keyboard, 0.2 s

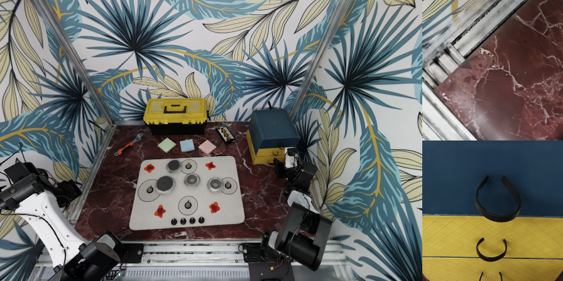R 340 742 475, -8 35 93, 99 -3 10, 54. L -513 659 245, -27 93 25, 68 1 73, 76. Camera 888, 1 78 62, 100 -1 0

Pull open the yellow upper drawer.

R> f1
